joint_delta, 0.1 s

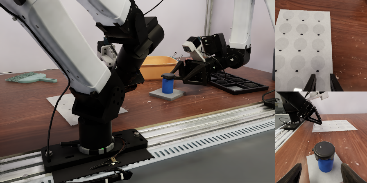R joints 25 114 24 67 -69 -18, 214 -30 54, -10 98 -18, 99 9 -5, 66. L joints -58 52 19 -33 -39 -60, 180 205 49, 69 6 -72, 15 -99 6, 24. Camera -429 419 266, 86 -41 -32, -43 -90 0

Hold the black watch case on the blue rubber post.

R522513517544530533501 L491493457589463513494
